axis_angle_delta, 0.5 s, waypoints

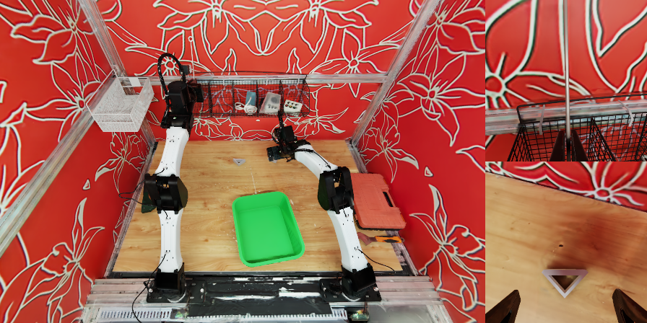R 599 -110 72, 59 16 -79, 27 -96 0, 92. L 676 264 425, 99 -8 7, -8 -100 0, 3. Camera -130 67 873, 64 0 -76, 0 -100 -1

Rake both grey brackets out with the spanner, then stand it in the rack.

right rotation: 0.55 0.51 0.66 0.5; gripper: 9.2
left position: -0.2 0.0 0.3; rotation: -0.51 -0.85 0.12 0.6; gripper: 0.0
